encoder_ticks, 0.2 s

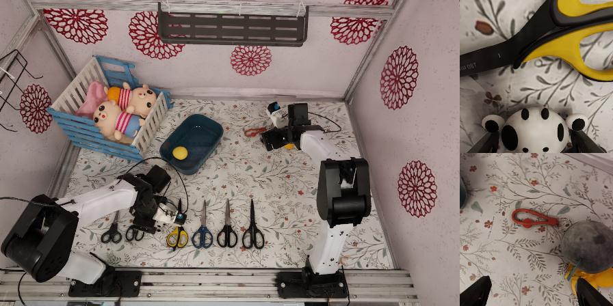R joints 5 112 79 -21 -16 -18, 489 -215 99, 54 31 -78, 48 -88 -2, 86. L joints -30 88 43 -45 0 72, 194 187 20, -1 -2 -100, -97 24 1, 67. Camera -107 -39 918, 53 -2 -85, 0 -100 2
2108,3328,2948,1808,1870,1847,86,1703,3049,2543,1532,2053,2872,67

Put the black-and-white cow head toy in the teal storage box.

2059,3311,2940,1827,1853,1838,92,1703,3049,2543,1532,2053,2872,68
